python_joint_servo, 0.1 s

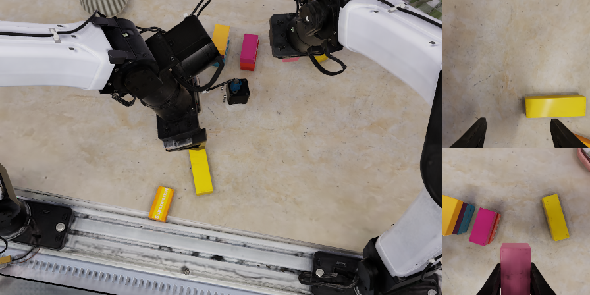R joints 30 100 70 -33 2 10, 376 -113 108, 45 18 -88, 30 -95 -4, 27. L joints -51 94 58 -37 7 19, 201 23 69, 11 -31 -94, -95 -30 -1, 66. Camera -111 -66 717, 40 6 -92, 17 -99 1
right.servo_j([0.516, 1.739, 1.226, -0.583, 0.037, 0.181])
right.gripper.move(0.027)
left.servo_j([-0.893, 1.637, 1.019, -0.647, 0.115, 0.340])
left.gripper.move(0.066)

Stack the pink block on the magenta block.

right.servo_j([0.593, 1.899, 1.450, -0.751, 0.127, 0.408])
right.gripper.move(0.017)
left.servo_j([-0.919, 1.598, 0.990, -0.653, 0.140, 0.394])
